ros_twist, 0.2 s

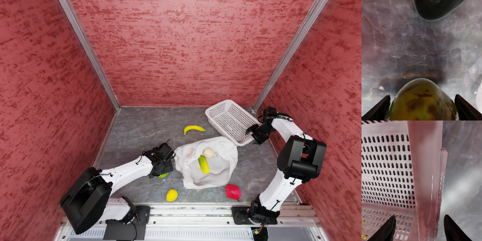R 390 -387 90, 16 11 -98, -83 -52 -20, 60. L 209 160 32, 21 -3 -98, 28 -95 9, 82. Camera -51 57 799, 63 0 -77, 0 -100 1

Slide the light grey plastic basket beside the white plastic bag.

right_twist: {linear: {x: 0.000, y: 0.000, z: 0.000}, angular: {x: 0.00, y: 0.00, z: 0.00}}
right_gripper: {position: 0.053}
left_twist: {linear: {x: -0.001, y: -0.002, z: 0.004}, angular: {x: -0.01, y: -0.01, z: 0.01}}
left_gripper: {position: 0.076}
